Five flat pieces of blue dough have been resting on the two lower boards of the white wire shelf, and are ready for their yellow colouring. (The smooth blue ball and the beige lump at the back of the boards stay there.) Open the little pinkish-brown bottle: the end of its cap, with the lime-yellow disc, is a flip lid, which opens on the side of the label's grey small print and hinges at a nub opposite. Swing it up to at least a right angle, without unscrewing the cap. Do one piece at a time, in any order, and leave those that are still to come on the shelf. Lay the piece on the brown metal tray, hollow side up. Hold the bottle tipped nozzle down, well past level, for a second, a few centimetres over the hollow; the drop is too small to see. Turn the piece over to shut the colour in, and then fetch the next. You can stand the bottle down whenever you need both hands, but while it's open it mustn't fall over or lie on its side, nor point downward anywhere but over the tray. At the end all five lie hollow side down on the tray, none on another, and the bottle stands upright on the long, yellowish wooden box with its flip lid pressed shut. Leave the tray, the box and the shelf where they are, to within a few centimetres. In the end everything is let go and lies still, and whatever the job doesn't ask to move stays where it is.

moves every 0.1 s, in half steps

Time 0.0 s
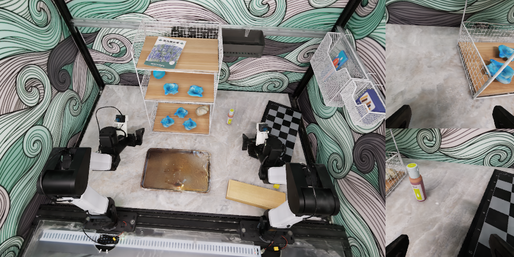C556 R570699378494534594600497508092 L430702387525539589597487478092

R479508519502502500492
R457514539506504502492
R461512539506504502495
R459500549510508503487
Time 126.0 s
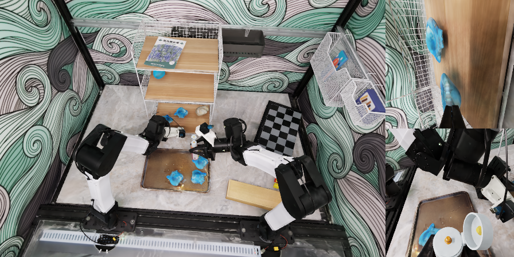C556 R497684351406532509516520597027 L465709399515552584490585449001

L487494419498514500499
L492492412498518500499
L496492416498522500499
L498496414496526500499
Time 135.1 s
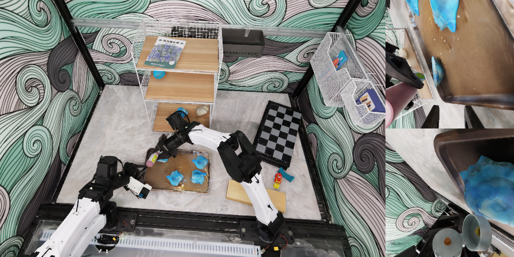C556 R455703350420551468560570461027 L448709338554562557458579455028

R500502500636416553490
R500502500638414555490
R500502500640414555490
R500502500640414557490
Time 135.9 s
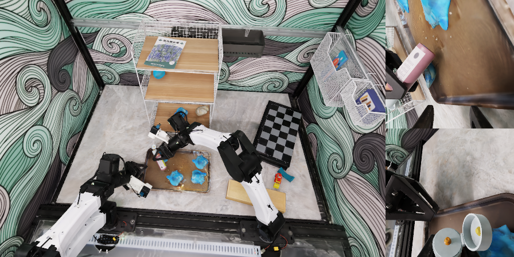C556 R459705350421552467510563577027 L447711339550570551454572448041

R571422489529494514490 L525492538491502513500
R564408494525500516490 L525490538502500506500
R564412500530506522490 L531484546506498502500
R570428501534510524490 L538480556508498499500
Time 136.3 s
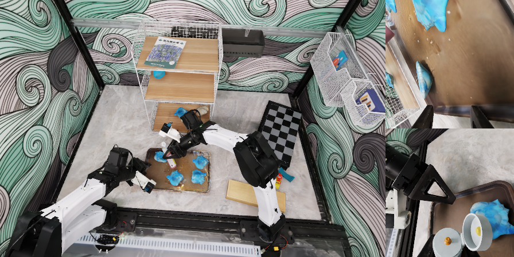C556 R471697348418551474508555583027 L450714342547575546449566444042

R556448504529510520490 L535476550510500497500
R553442514536512524490 L533476550512498497500
R553436518544514527490 L533478544510498497500
R543444513536510522490 L529478538508500497500
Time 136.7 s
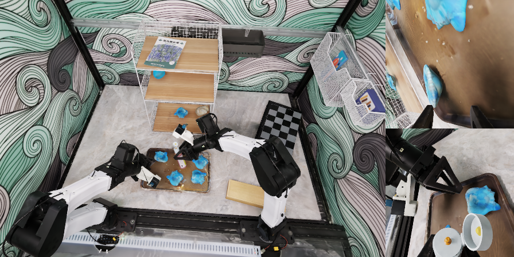C556 R481695348414548483510548587027 L454714346546575547449566444042

R547436519540512523490 L526480536508500497500
R552434523544514527490 L524484532508500497500
R547448511536512522490 L524488524506502498500
R551442515540512523490 L524490524506502498500
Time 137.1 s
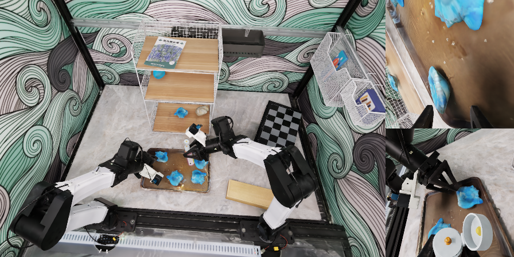C556 R492691350409542498514536592027 L456714350546575548450566444042

R553434516544512525490 L524488526506502498500
R547444509538510522490 L522488525506502498500
R525448510529506516490 L524488526506502498500
R501456508523500510490 L524492526506502498500
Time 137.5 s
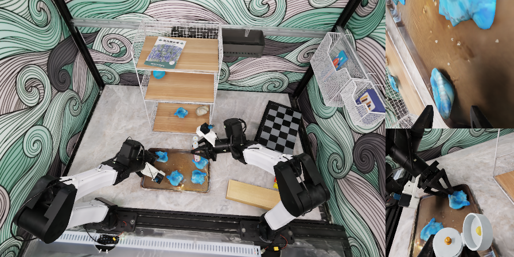C556 R499687351407536508518526595027 L457714351546575548450567445042

R496466502517500507490 L528496526504502498494
R496472498513500507490 L528496526506502498494
R496472498512500505490 L521498521506502498474
R496474498510500505490 L513500515506502498477
